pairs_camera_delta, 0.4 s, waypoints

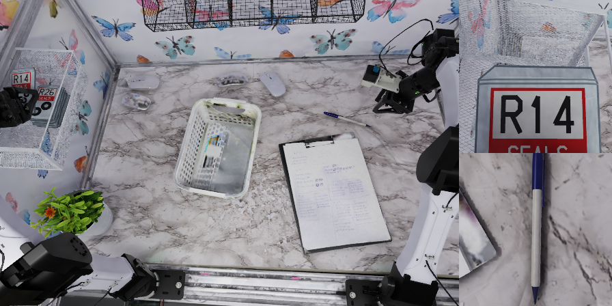R 417 -134 834, -31 26 91, 39 -84 37, 35. L -429 -116 610, 8 -49 87, 99 -7 -13, 57. Camera 854, -11 -41 -90

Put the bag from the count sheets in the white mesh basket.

R: position x=-8 y=-9 z=-13 rotation rx=+1.9 ry=-1.8 rz=+0.0 grip=+1 | L: position x=-10 y=-4 z=-18 rotation rx=+4.0 ry=-0.8 rz=+2.9 grip=-11
